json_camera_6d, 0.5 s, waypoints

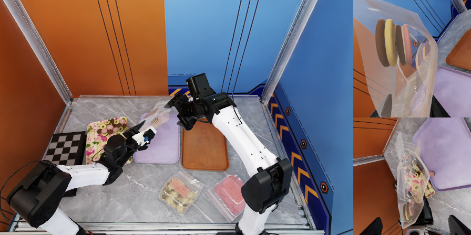R -11 -13 785, -59 13 80, 57 77 29, 79. L -125 40 866, 49 -63 60, 61 74 29, 45. Camera 881, -1 -64 -77
{"right": {"position": [-0.011, -0.013, 0.785], "rotation": [0.577, -0.628, 0.522, 0.570, 0.767, 0.294], "gripper": 0.079}, "left": {"position": [-0.125, 0.040, 0.866], "rotation": [0.628, -0.225, -0.745, 0.607, 0.741, 0.287], "gripper": 0.045}}

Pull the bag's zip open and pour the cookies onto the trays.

{"right": {"position": [-0.017, -0.020, 0.787], "rotation": [0.522, -0.666, 0.533, 0.594, 0.732, 0.334], "gripper": 0.080}, "left": {"position": [-0.123, 0.038, 0.863], "rotation": [0.658, -0.183, -0.730, 0.577, 0.747, 0.332], "gripper": 0.035}}
